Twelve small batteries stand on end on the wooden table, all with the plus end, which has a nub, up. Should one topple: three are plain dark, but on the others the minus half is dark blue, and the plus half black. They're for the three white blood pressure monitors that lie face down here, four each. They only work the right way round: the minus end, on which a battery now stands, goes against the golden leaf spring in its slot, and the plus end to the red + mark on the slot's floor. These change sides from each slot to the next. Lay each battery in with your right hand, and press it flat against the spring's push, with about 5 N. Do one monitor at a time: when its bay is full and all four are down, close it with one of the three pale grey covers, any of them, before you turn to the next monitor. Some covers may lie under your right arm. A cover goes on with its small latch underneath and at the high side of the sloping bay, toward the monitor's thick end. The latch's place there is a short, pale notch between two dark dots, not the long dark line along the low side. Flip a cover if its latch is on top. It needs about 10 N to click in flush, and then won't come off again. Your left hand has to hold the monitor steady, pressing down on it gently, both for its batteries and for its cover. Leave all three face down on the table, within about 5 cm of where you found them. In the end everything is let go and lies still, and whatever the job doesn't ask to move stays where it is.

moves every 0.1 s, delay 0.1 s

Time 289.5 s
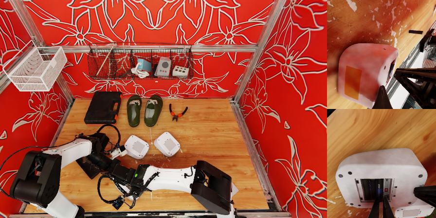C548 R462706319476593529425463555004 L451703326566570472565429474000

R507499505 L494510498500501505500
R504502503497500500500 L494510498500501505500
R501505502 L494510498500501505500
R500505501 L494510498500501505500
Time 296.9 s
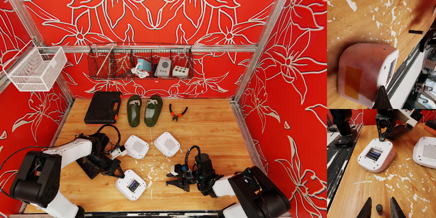C548 R501702322406534507508502600025 L451703326566570472565429474000

R500502497501499503500 L494510498500501505500
R500501497501499503500 L494510498500501505500
R500499497501499503500 L494510498500501505500
R500496497501500503500 L494510498500501505500
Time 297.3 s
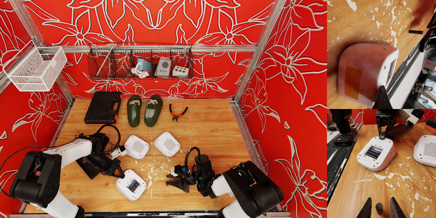C548 R501704322406533507508502600025 L451703326566570472565429474000

R500495497 L494510498500501505500
R500496497 L494510498500501505500
R500496497 L494510498500501505500
R500497497 L494510498500501505500
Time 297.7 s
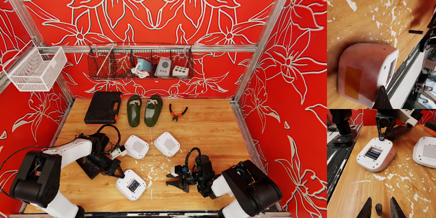C548 R501703322406532508508501600025 L451703326566570472565429474000

R500498497 L494510498500501505500
R500498499 L494510498500501505500
R500498500 L494510498500502505500
R500498500 L494510498500501505500
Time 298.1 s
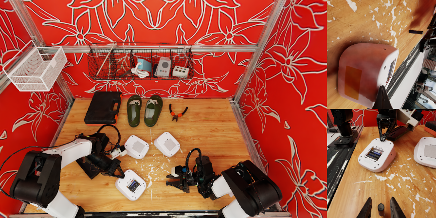C548 R501703321405531507508502600025 L451703326566570472565429474000

L494510498500501505500
L494510498500501505500
L494510498500501505500
L494510498500501505500
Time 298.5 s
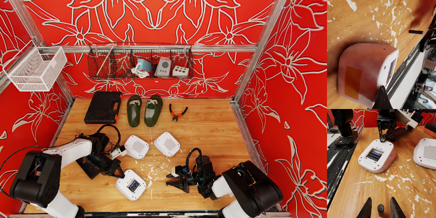C548 R501703321405531507508501600025 L451703326566570472565429474000

L494510498500501505500
R501507500 L494510498500501505500
R501511500 L494510498500501505500
R501514500500499500500 L494510498500501505500
R500512501 L494510498500501505500
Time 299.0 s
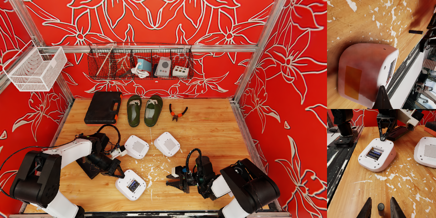C548 R501705321405531507508502600025 L451703326566570472565429474000

R500508502503499501500 L494510498500501505500
R499507502504499501500 L494510498500501505500
R499507502503500501500 L494510498500501505500
R500507501 L494510498500501505500
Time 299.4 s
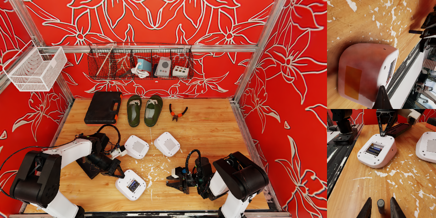C548 R501708321405531506508503600025 L451703326566570472565429474000

R500507501 L494510498500501505500
R500505501 L494510498500501505500
R500503501 L494510498500501505500
L494510498500501505500
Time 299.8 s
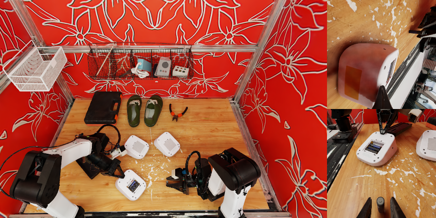C548 R501710321405531507508502600025 L451703326566570472565429474000

L494510498500502505500
R500502500 L494510498500501505500
R500503500 L494510498500501505500
R500503499 L494510498500501505500
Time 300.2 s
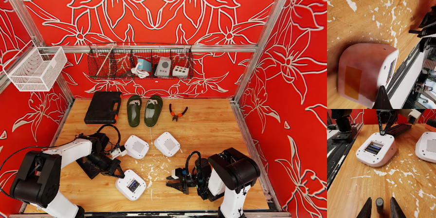C548 R501709322405530507508501600025 L451703326566570472565429474000

R500503499 L494510498500501505500
L494510498500501505500
L494510498500501505500
L494510498500502505500
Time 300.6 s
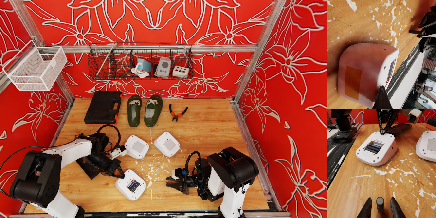C548 R501710321405530507508501600025 L451703326566570472565429474000

R500501500500500500474 L494510498500501505500
R500501500500500499474 L494510498500501505500
R500500501500500499490 L494510498500501505500
R500500501500500499491 L494510498500501505500
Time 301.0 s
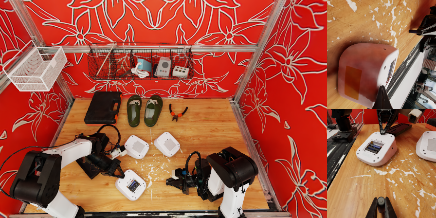C548 R501710321405530507507501600009 L451703326566570472565429474000

R501500501500500499491 L494510498500501505500
R500500501500500500491 L494510498500501505500
R500491501 L494510498500501505500
R500481500 L494510498500501505500
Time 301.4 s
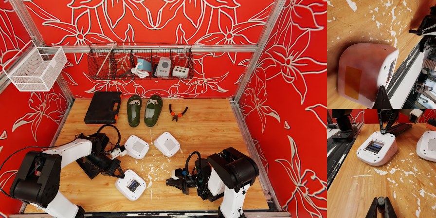C548 R501710321405530506507501600009 L451703326566570472565429474000

R499478500494505498491 L494510498500501505500
R499481501487510497491 L494510498500501505500
R498491500479515494491 L494510498500501505500
R497496499473517493491 L494510498500501505500
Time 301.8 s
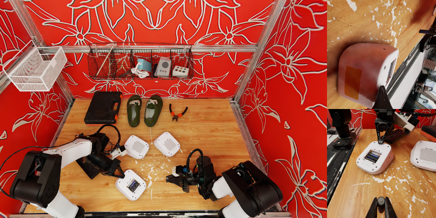C548 R500701322405530511511501599009 L451703326566570472565429474000

R494497500472519492491 L494510498500501505500
R492496503472520492491 L494510498500501505500
R489497506473521492491 L494510498500501505500
R488498508474522492491 L494510498500501505500
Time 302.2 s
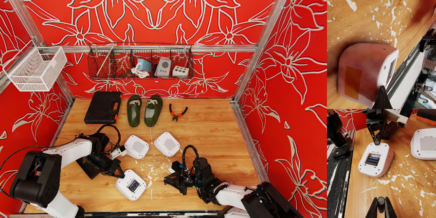C548 R498698320409538515525522594009 L451703326566570472565429474000

R487500508474523492491 L494510498500501505500
R486499508475523493491 L494510498500502505500
R485497510477523494491 L494510498500501505500
R485496510478524495491 L494510498500501505500
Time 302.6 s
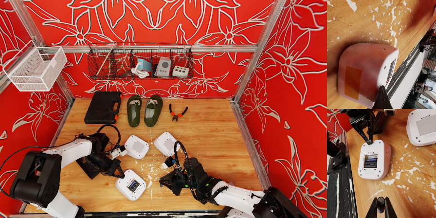C548 R493698319416551518542541581009 L451703326566570472565429474000

R484496510479524495491 L494510498500501505500
R484498509479523495491 L494510498500501505500
R484499509479523494491 L494510498500501505500
R484499509479523495491 L494510498500501505500
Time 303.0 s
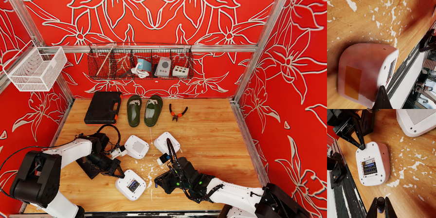C548 R488698320423560521558552562009 L451703326566570472565429474000

R483498508479523495491 L494510498500501505500
R483499507479523495491 L494510498500501505500
R483500506479522495491 L494510498500501505500
R483500505480522495491 L494510498500501505500
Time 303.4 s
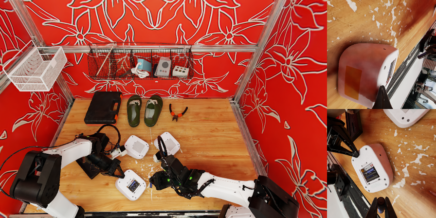C548 R482698320431570520571559538009 L451703326566570472565429474000

R483501504480522495491 L494510498500501505500
R482500504480521495491 L494510498500501505500
R482500504480521495491 L494510498500501505500
R482501503480521494491 L494510498500501505500
